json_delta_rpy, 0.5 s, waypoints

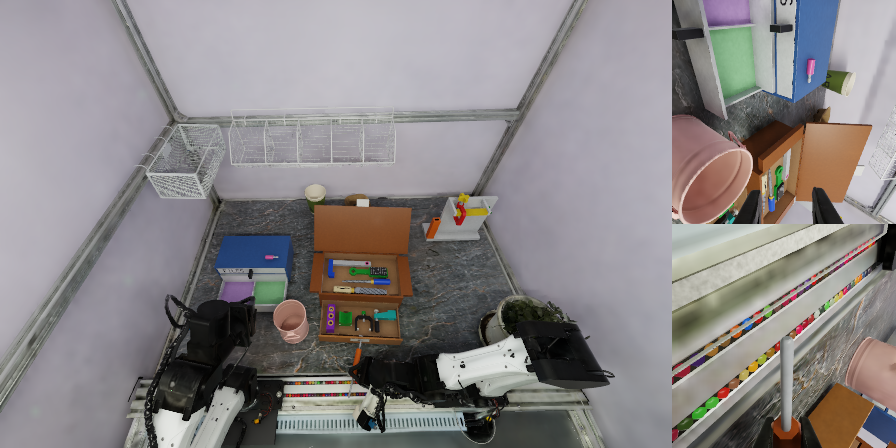R 44 5 39, 24 66 -71, 20 68 70, 14. L 167 271 215, 79 -14 -60, 60 1 80, 30. Camera -115 52 888, 63 0 -77, -1 -100 -1

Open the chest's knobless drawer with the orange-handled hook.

{"right": {"position": {"x": -20.7, "y": 4.9, "z": 0.9}, "rotation": {"roll": 0.5, "pitch": 1.4, "yaw": 1.9}, "grip": 0.00}, "left": {"position": {"x": 0.0, "y": -0.1, "z": 0.1}, "grip": 0.31}}
